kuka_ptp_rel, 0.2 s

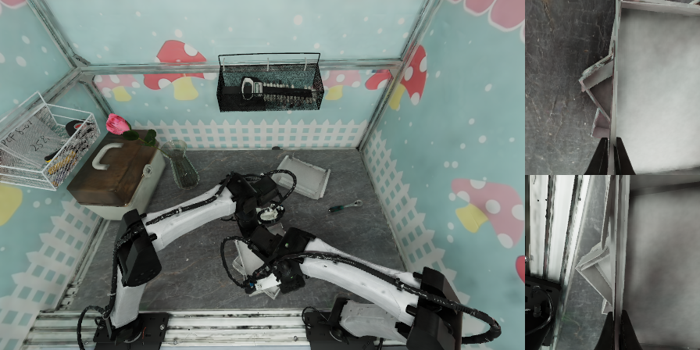R joints 57 74 54 -70 1 -54, 110 -142 105, 1 -1 -100, 94 34 0, 4. L joints -54 122 111 -75 3 14, 246 -46 114, -1 -9 -100, -92 -39 5, 4. Camera -53 -79 796, 62 0 -78, 0 -100 0

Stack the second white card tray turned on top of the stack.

R: PTP_REL {A1 -0.02, A2 0.10, A3 0.03, A4 0.07, A5 0.00, A6 0.01}
R: GRIP(0.0)
L: PTP_REL {A1 -0.06, A2 -0.02, A3 0.07, A4 0.01, A5 -0.05, A6 0.11}
L: GRIP(0.0)
